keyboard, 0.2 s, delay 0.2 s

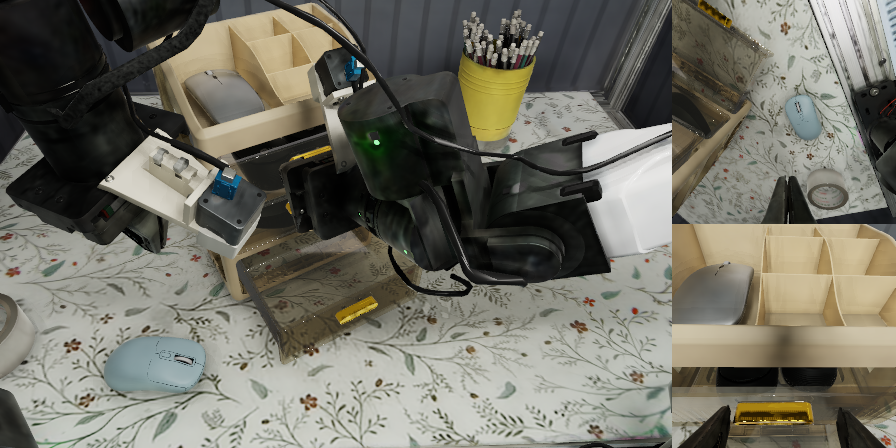R -9 293 383, -45 33 83, 88 -2 48, 72. L -143 270 258, 8 99 9, -43 12 -89, 0. Camera 497, 1 70 71, 100 -1 0

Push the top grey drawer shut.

R> a3 f1 w3 x1 L> a1 w1
